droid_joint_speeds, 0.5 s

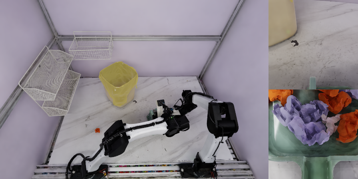R joints 0 108 68 -57 -34 -104, 304 -205 46, -10 55 -83, 98 20 1, 24. L joints -72 126 113 -68 -63 -77, 284 -76 185, 86 21 -46, 21 -98 -4, 8. Camera -128 71 893, 63 -2 -77, -2 -100 1

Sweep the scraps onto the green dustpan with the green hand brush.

[0.00, 0.01, 0.00, -0.01, -0.02, 0.02, 1.00, 0.00, 0.03, 0.03, 0.02, 0.00, -0.02, 1.00]
